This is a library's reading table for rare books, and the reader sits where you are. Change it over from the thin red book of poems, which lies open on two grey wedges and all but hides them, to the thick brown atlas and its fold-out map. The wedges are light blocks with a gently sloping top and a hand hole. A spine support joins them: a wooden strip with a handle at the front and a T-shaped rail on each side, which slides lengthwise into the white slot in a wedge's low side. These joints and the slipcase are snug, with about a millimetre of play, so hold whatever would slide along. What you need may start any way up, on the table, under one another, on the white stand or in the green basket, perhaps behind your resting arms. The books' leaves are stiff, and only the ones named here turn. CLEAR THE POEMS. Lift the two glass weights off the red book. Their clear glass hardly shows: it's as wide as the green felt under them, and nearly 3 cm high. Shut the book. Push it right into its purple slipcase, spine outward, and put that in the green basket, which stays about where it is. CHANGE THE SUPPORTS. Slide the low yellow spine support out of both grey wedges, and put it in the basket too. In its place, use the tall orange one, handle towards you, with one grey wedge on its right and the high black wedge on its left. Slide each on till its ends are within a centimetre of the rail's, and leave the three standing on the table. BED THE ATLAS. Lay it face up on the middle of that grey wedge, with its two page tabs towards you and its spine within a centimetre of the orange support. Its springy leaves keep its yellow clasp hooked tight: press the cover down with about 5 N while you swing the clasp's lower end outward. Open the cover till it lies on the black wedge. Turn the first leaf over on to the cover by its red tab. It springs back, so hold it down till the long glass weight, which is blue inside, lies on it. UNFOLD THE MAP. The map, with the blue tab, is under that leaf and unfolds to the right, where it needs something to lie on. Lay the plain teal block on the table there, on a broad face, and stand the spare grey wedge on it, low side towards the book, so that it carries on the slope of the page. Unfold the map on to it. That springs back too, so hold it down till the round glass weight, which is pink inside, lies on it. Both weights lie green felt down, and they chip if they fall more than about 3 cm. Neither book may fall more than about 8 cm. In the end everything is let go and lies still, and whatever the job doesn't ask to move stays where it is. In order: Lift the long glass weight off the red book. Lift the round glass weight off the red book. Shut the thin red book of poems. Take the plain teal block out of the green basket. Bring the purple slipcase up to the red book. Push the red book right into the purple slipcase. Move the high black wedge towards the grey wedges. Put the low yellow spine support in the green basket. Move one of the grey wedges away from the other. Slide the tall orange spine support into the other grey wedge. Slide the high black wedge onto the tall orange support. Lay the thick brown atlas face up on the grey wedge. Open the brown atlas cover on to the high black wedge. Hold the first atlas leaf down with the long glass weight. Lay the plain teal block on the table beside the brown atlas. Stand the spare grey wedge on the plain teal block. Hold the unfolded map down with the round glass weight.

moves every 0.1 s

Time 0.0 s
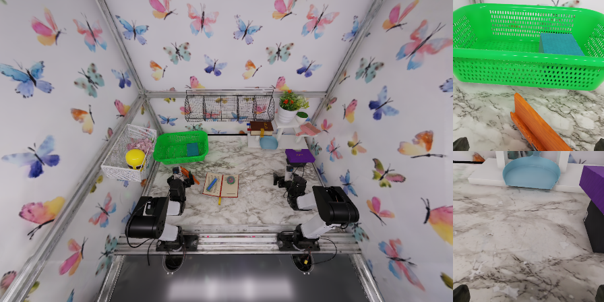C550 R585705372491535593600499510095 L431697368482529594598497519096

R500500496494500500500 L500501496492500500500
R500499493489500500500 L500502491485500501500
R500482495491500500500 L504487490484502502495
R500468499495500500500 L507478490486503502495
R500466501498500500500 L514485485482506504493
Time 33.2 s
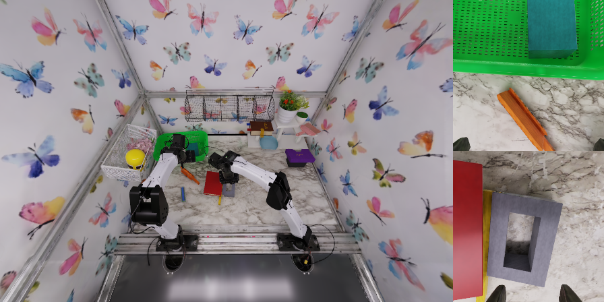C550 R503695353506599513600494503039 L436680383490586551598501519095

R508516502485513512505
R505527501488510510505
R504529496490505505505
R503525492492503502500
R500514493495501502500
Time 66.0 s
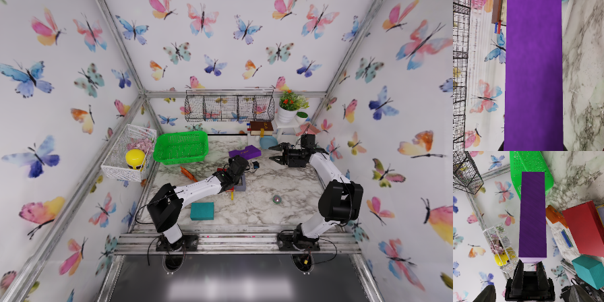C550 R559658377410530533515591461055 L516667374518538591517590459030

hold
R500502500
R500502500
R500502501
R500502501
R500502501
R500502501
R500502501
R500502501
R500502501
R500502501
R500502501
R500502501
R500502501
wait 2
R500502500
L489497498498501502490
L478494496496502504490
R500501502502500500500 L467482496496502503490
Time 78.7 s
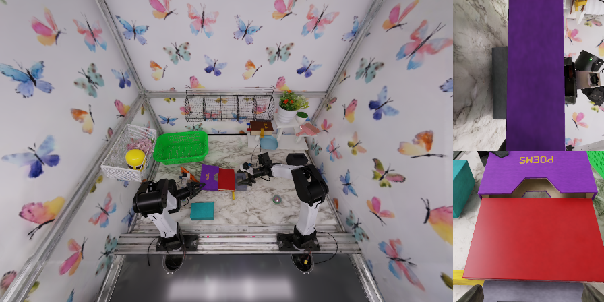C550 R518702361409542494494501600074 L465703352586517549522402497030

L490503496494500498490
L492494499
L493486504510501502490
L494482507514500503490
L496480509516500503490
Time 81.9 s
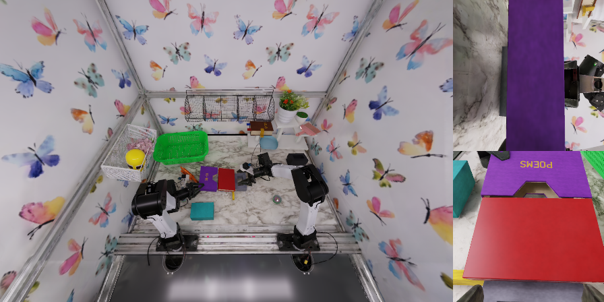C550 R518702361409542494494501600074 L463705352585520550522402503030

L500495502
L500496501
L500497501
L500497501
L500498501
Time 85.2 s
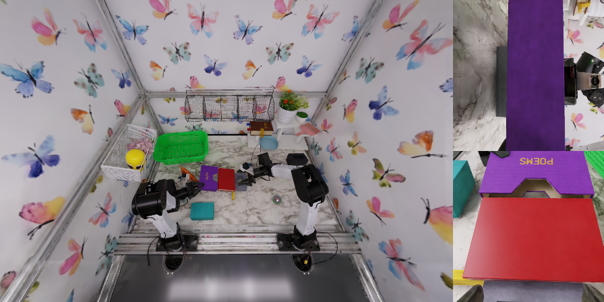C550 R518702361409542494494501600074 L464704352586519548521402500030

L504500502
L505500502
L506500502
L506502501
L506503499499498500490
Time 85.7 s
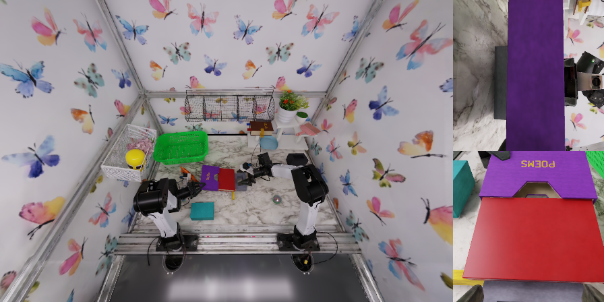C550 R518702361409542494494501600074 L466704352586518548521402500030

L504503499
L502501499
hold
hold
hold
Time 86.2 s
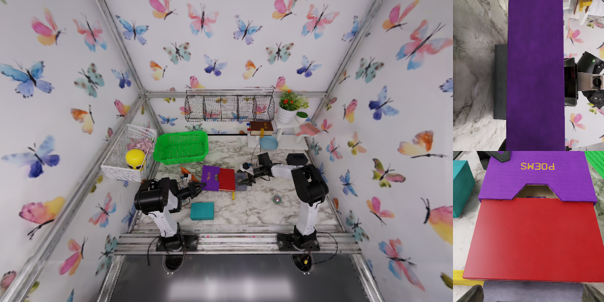C550 R518702361409542494494501600074 L466705352586518548520402501030

R507510497497502486500
R514520494494504472500
R516522495496504463500
R517520495498503459500
R516516496501502461500
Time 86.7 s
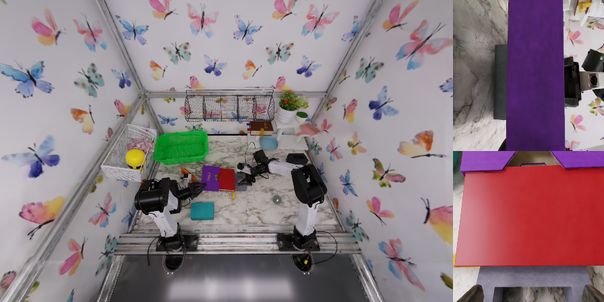C550 R518706362425566495498505600074 L467705352585518549521402501030

R516514497502502464500
R513514499502502470500
R511513500502501476500
R506518501501501484500
R503522501501501490500
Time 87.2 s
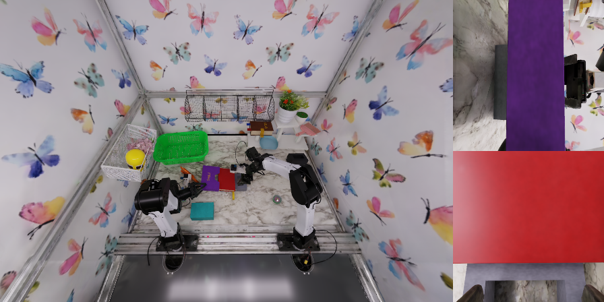C550 R518707363444583499498500600074 L467704352585518549521402501030

R502523499499501493500
R502521497498501495500
R502515498498501496500
R502509500499501497500
R499507500500502497500
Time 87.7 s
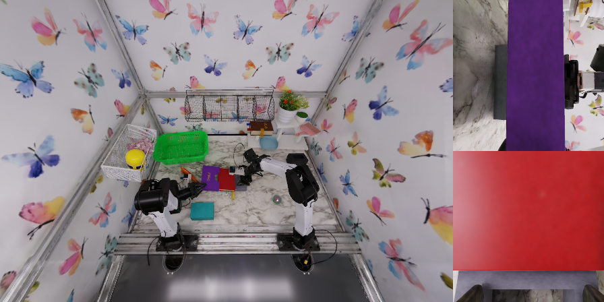C550 R517711362447585498498501600074 L467704352585519549521402501030

R495506500500502497500
R491505501500501498500
R489504502 L500501500
R488500504501501501500 L501501499499501500490
R487496504502500503500 L502502497498502500490
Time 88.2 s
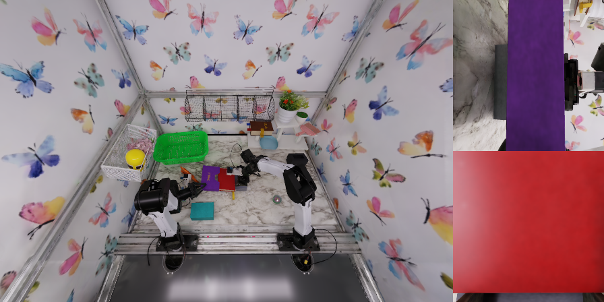C550 R514712362448585498498501600074 L467704352585519549521402501030

R485493503503499504500 L503502497
R481491503503498506500 L503502496498503499490
R477488504504497507500 L504502496498503498490
R475486504504497508500 L505501495498504498490
R473485504504496509500 L505501495498504498490
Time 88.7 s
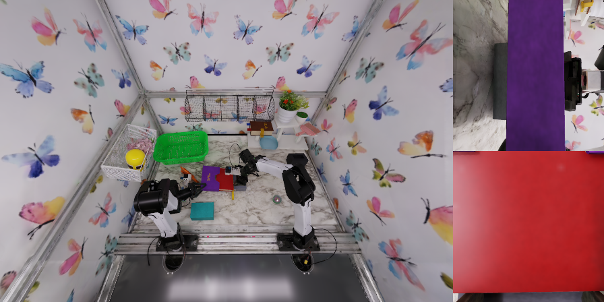C550 R511711362446584499497500600074 L467705352585519549521402501030

R474485503504497509500 L506501494498505498490
R474486502503497508500 L507501493498505497490
R472486500502497507500 L507501492497505497490
R469486500502497507500 L507501493498505497490
R472488499501498505500 L506501493498505498490
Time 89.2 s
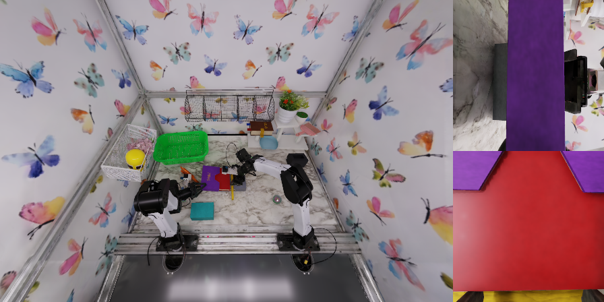C550 R505709362444583499497499600074 L467705352585519549522402501030

R473489500502498505500 L507501493498505498490
R475489500501498505500 L506501493498505497490
R473489500502498505500 L506501493498505497490
R473489499502497505500 L506501493498505498490
R471489499502497505500 L506501493498505498490
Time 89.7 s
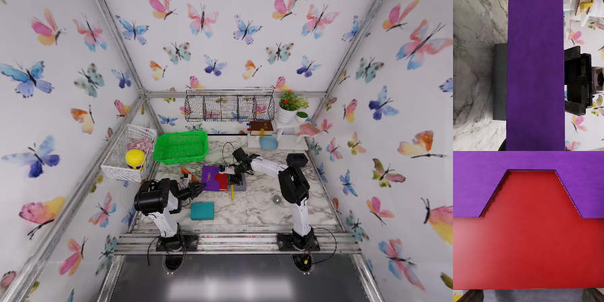C550 R502708363445584498497500600074 L467705352585519549521402501030

R467488499503497506500 L506501493498505498490
R465487498503497507500 L505501494498504498490
R464487498503497507500 L506501494498504498490
R461486498504496508490 L506501494498504498490
R461485498504496508490 L506501494498505498490
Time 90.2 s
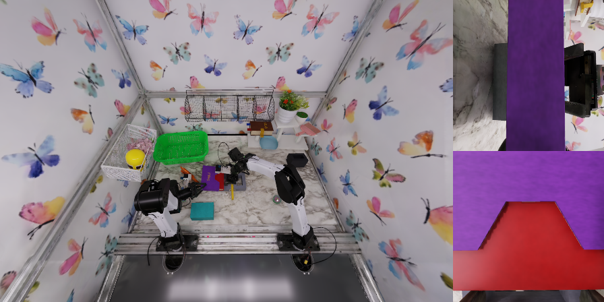C550 R496708363447585499498501600068 L467705352585519549521402501030

R464485498503496508487 L505501494498504498490
R465486497503496508492 L504500494498504498490
R464486496503495508489 L504501494498504498490
R465486495503495508492 L504501495498503498490
R464485494503495509490 L504500495499503499490
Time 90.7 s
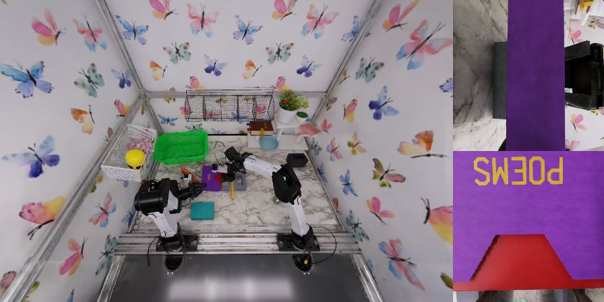C550 R492707364447585500500500600050 L467705352585519548521402501030

R463485493503494509493 L504500496499503499490
R463485492503494509491 L503500496499503499490
R462485492503494509494 L503500496
R460486492503493510500 L503500497
R458485491503493511500 L503500497
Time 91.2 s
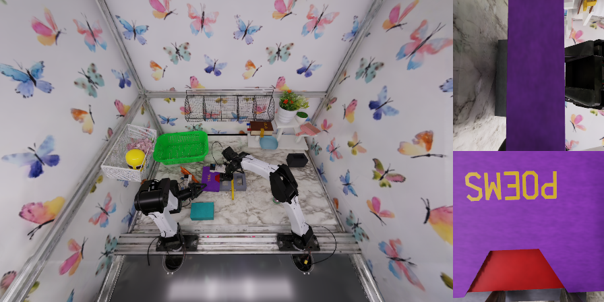C550 R490708364450587499501502600041 L467706351585520548521402505030

R458482491504492513500 L503497498
R459477491505492514500 L503494498504503499490
R460474492506492515500 L503492499505503499490
R460474492506492515500 L503492499505503499490
R460474492506492515500 L503492499505503500490
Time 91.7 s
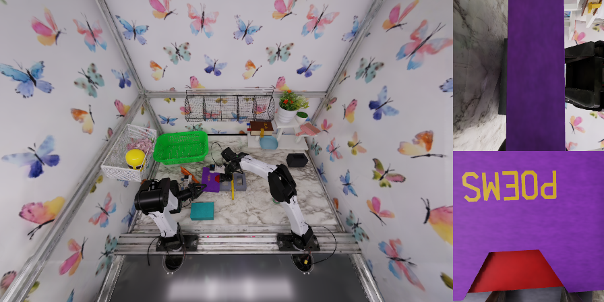C550 R490709364451587498502503600040 L467707351585521548520402507030

R460474492506492515500 L503492499505503500490
R460474492506492515500 L503492499505503500490
R460474492506492515500 L503492499506503500490
R460474492506492515500 L503492499505503500490
R460474492506492515500 L503492499505503500490
R460474492506492515500 L503492499505503500490
R460474492506492515500 L503492499505503500490
R470480490504493512500 L502492501506502500490
R481487489502494509500 L500492502507501501490
R489490489502494507500 L499491503507500501490
R496493489501495505500 L499492504507500501490
R501495491501495504500 L498492504507500501490
R505497493500496504500 L498492505507499501490
R511490493500496509500 L498492505507499501490
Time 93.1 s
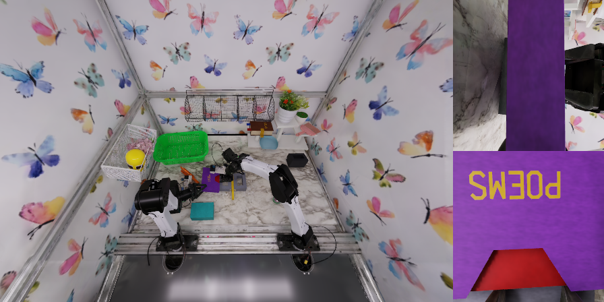C550 R490710363449586499500501600040 L467707351585521548520402507030

R517484494499496513500 L498492505507499501490
R521477495500497515500 L497491505507499502490
R519472501501498515500 L495491507508498502490
R514468505503498515500 L495491508508498502490
R509468504504498514500 L495491508508498502490
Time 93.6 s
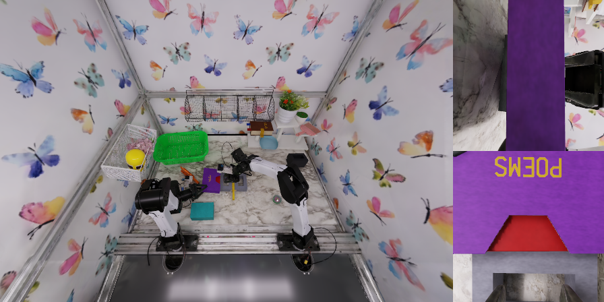C550 R497706361438578496498504600040 L468707350586521546520402507030

R506474501504498512500 L496492507507498502490
R507480500503499508500 L497493506506498502490
R508483501503499506500 L497495505504498502490
R510484502502500505500 L497496504503498501490
R512484502502501504500 L497498504
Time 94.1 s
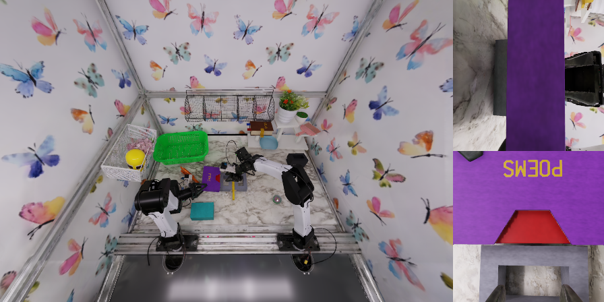C550 R499702361433574495498504600040 L468705351586519547521402502030

R512484502502501503500 L497501503
R510485502503500503500 L497502503
R507487501503500503500 L498502502
R506490500 L499502501
R505490500
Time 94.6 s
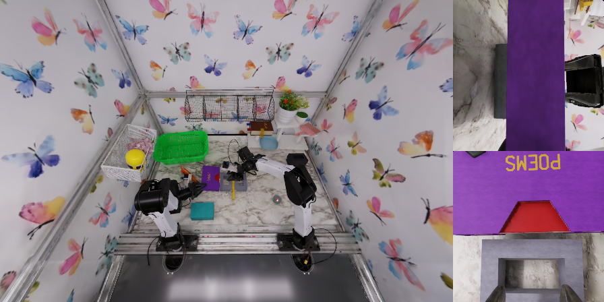C550 R501701361432573496499504600040 L467704352585519549521402501030

R504489501
R504489501502500502500
R504490501
R502494501
hold
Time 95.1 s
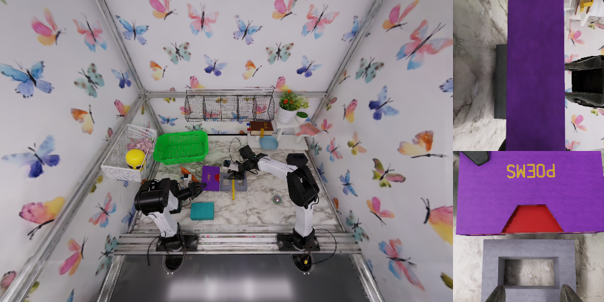C550 R502698362430571498499502600040 L467705352585519549521402501030

R501502499
R500503499
R500502499
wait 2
R512501509501511501500 L498496496493501499490
R524500518502523502500 L495492491486502497490
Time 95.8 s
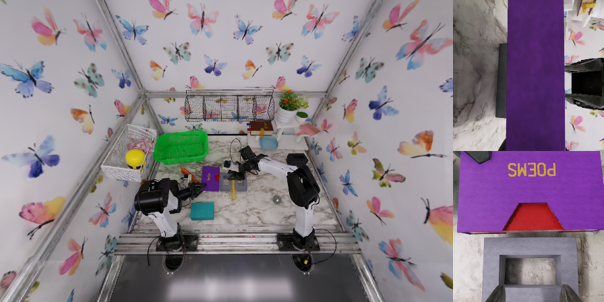C550 R504699361430571499502503600040 L466705352585520549521402505030

R538497523500534502500 L493478491487502497490
R543488531500541502500 L494470491491503497490
R545485532500544503500 L499463489492503497490
R547487531499545502500 L502458488491503498490
R549492528497545502500 L502453490492502499490
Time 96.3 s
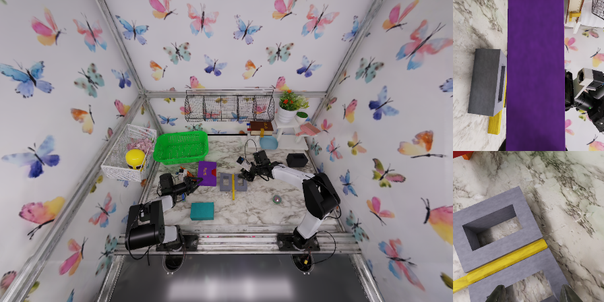C550 R521698366436571528545506589040 L463688353584522550521402508030

R551493528496545502500 L500452493493502501490
R552494526496546502500 L495465499491499506490
R554494524496546501500 L491477503489497511490
R554494523496546501500 L481488512488493520490
R555494522496546501500 L473494519488491527490
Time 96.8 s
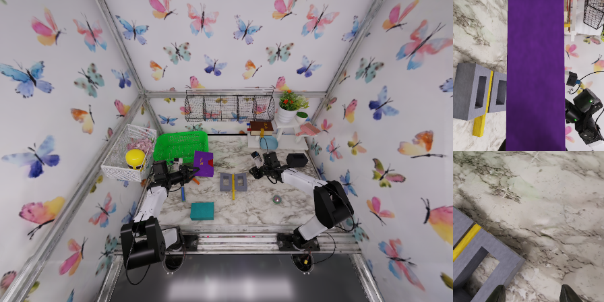C550 R539696373456573551583512555040 L459671359578533553533406511030

R556493522496546501500 L465500528488489534490
R557494519496546500500 L460506532487488538490
R558495517495546500500 L458507533486488539490
R559493517496547500500 L457505533486488540490
R559489518497547500500 L459503531486488540490
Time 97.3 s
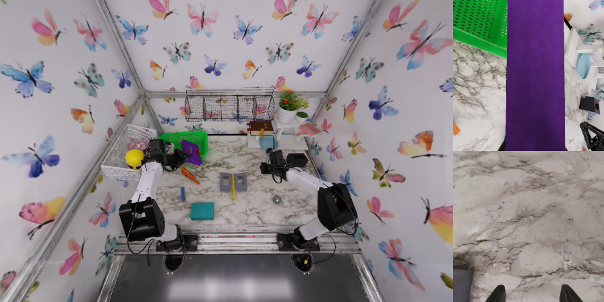C550 R558695379484577561599516506040 L443667378546567559567430527030

R558488518498547499500 L459501529486488540490
R558491515497546499500 L459499528486488540490
R558497513495546498500 L457497528485487539490
R559500510493546498500 L459497527485487538490
R559500509493546497500 L460497525485488537490
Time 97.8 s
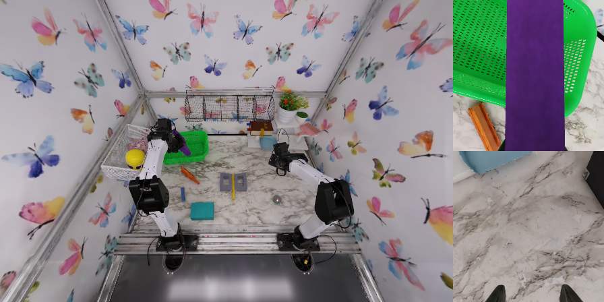C550 R576691386513580558588517456040 L430664397503584554584468544030

R559499506493546497500 L466498521486489533490
R558499504492545496500 L471498517487491529490
R558499502492545496500 L478500512490493523490
R557499499491545496500 L483501508492495518490
R557498497490545495500 L486506506494497512490
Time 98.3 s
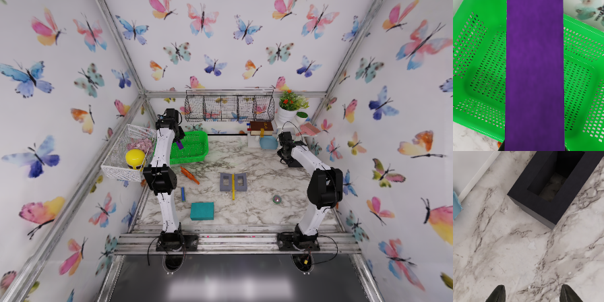C550 R596688393536585539554515417040 L421664410477584548585494552030

R556498495489544495500 L486508509497498509490
R551500495489541495500 L488517507496499506490
R547502492489538495500 L489523505494500504490
R538512492487531495500 L489527506494500502490
R532522492486525496500 L487531506494499501490
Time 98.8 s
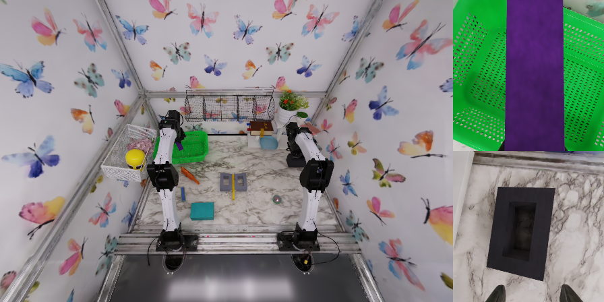C550 R612687399546588516513511401040 L419672415475586545586498552030

R522530494487516495505 L488532508495500500490
R516533497488510495506 L491533511496502500490
R510522495491506495500 L494533510497508501490
R508511496494504494500 L495532508499514501490
R507504493495503494500 L494529503499518502490
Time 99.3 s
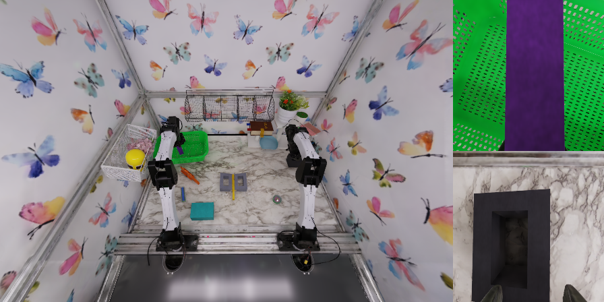C550 R616696400546589504503503400045 L416689418480589540589500546030

R507502494496502494500 L494515500502520502490
R508503495496502494500 L494501501506518503490
R508503495496502494500 L495494501507517504490
R507503496496502494500 L497491500507511504490
R505503496497501496500 L499496498504507504490
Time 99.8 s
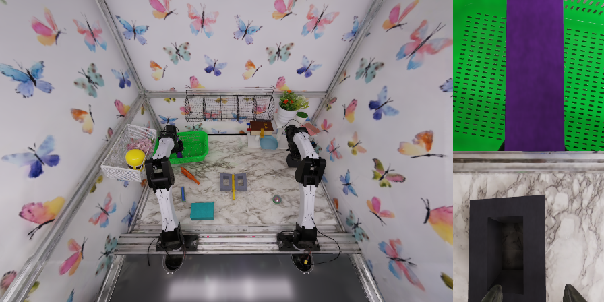C550 R617696399548587502501501400045 L413700417486589543596500529030

R504502497498500497500 L501497495502503503490
R502500498 L501498491499502502490
R501501498 L502497489
L502496489497501500490
L502496489497501500527
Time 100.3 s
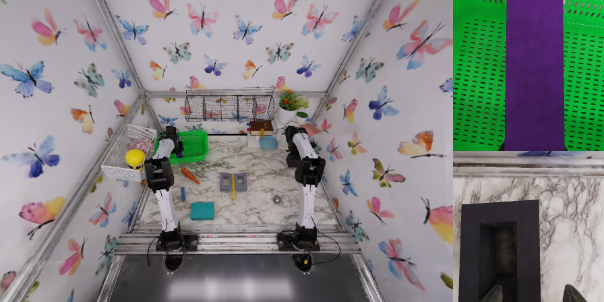C550 R618697398551586500501499400045 L413701418486588545596501528030

R499498501 L502496489497501500527
R499497502 L502496489497500501524
R499496503 L501496489497500501500
R499495503 L501495490
R499495502 L501494492
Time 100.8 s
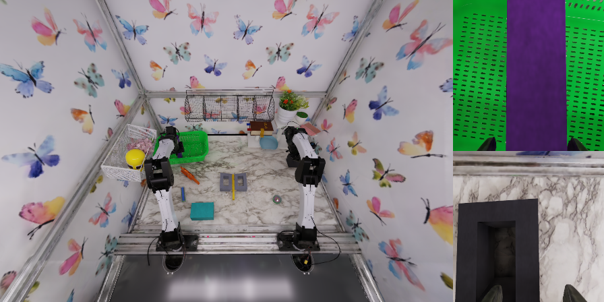C550 R618698398551586499501498400045 L414700416487589544596501527056

R500495502 L501495495
R500495502 L500499496
R499495501 L500503498
R499495501 L500504499
R499496501 L500503500
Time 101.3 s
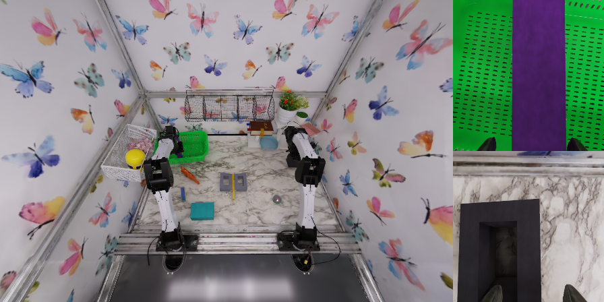C550 R618698398551586500501499400045 L413699415486589544596502527056

R500496501 L500503500
R500497501 L500502501
L500502501
hold
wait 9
R502506504502500501500
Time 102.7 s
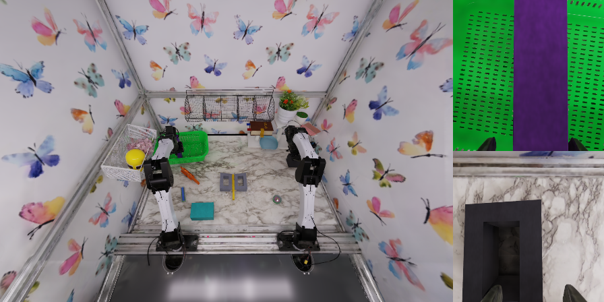C550 R618697399550586501501500400045 L413699415486589543596502527056

R504513509505499502500
R506516507504499502500
R509518503
R510517503
R509517502 L500502500
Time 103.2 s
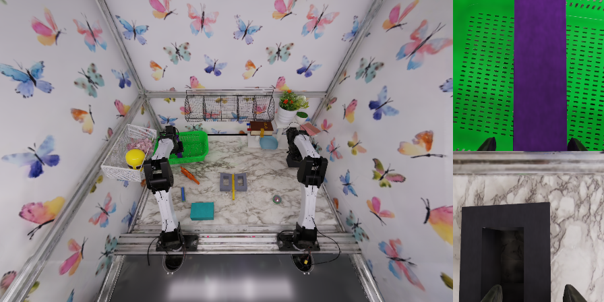C550 R620701400549587504502503400045 L413699415486589544596502527056

R506512502 L500502500
R506511501500500499500 L501503500
R506510500 L500502500
R506512499
R507513497
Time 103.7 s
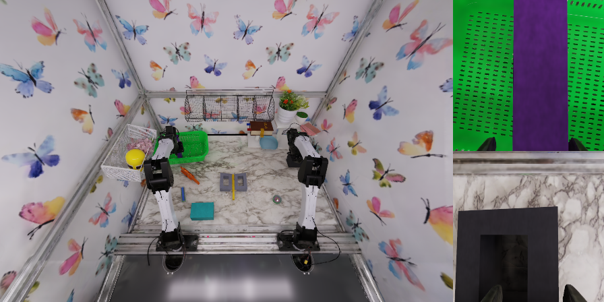C550 R621704401549587505503504400045 L413699415486589543596502527056

R508513497
R507511496498500500500
R507509495
R505506496
R503506496
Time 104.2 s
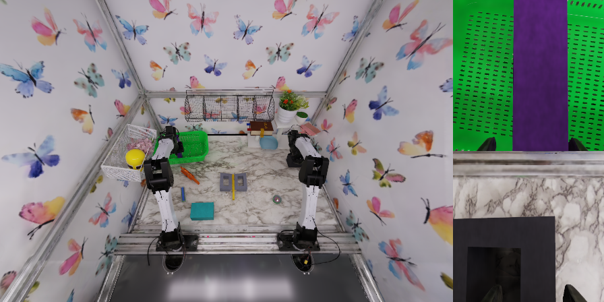C550 R623707400549587504503503400045 L413699415486589543596502527056

R502505498498500500493
R501505497498500500493
R501505497
R501505497
R501505497
R501504497
R501504497498501500493
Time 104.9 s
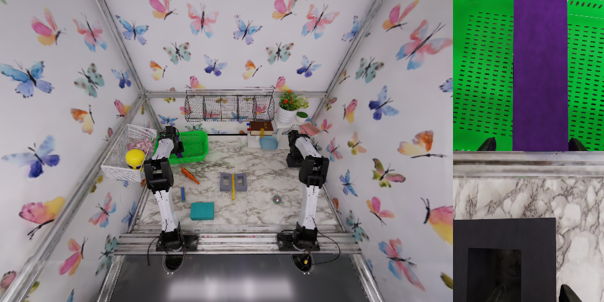C550 R623707400549587504503503400039 L413699415486589543596502527056

R501504498499501500493
R500504498499500500495
R500504498
R500504499
hold
